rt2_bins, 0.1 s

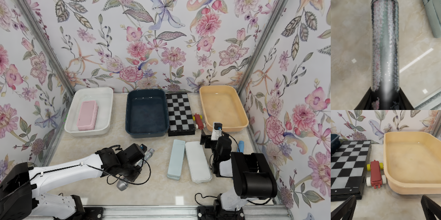R 372 -314 99, 96 -1 -28, 0 -100 1, 94. L 169 74 91, 26 -19 -95, -59 -81 0, 33. Camera -138 -58 888, 64 -1 -77, -1 -100 1

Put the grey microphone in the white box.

0 128 128 128 128 128 128 0 134 132 137 129 127 131 255
